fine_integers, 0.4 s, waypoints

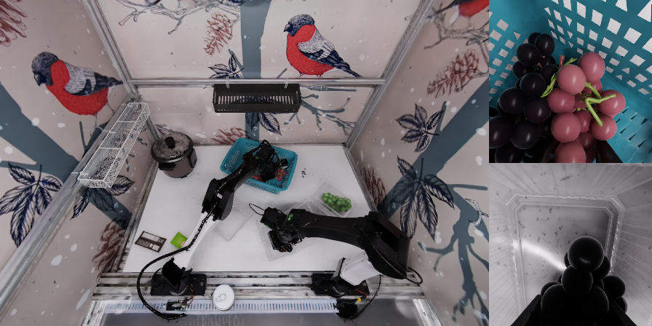R 155 -93 33, 12 2 -99, 30 -95 1, 52. L 503 -90 29, 31 -46 -83, -94 -25 -22, 35. Camera -126 53 880, 64 0 -77, 0 -100 0
15509,-9282,3342,-30935,-4730,-1995,5159,50304,-8988,2872,22067,-18184,8292,3492

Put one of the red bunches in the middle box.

15505,-9280,3342,-30932,-4720,-2001,5256,50006,-8768,2451,22153,-18201,7973,2906
